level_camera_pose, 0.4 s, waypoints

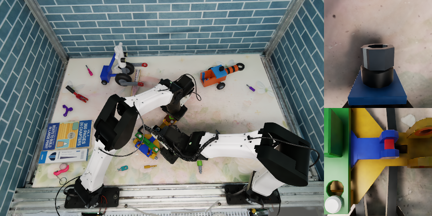R 8 808 281, -37 88 29, 63 1 78, 39. L 49 808 446, 10 98 15, 77 1 -64, 48. Camera 833, -1 86 51, 100 1 0
R502702320463588529563501578039 L512702362510598515577501436048

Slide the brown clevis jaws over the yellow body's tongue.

R503702321463588529563501578026 L514702363512598515577501436034
